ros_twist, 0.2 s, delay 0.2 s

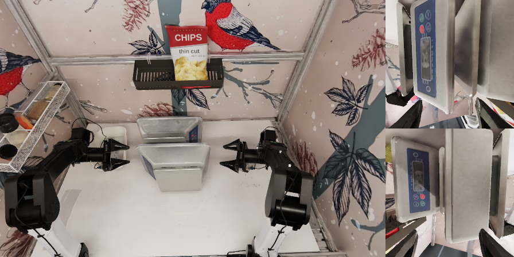R 368 -226 180, 29 90 -32, -96 28 -9, 75. L 377 183 192, 19 -93 -32, 98 18 8, 64. Camera -125 -85 900, 67 -1 -74, -3 -100 -1

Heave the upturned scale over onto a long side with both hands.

right_twist: {linear: {x: -0.006, y: -0.025, z: 0.001}, angular: {x: 0.00, y: -0.01, z: -0.09}}
right_gripper: {position: 0.075}
left_twist: {linear: {x: -0.002, y: 0.027, z: 0.006}, angular: {x: 0.01, y: 0.00, z: 0.07}}
left_gripper: {position: 0.065}
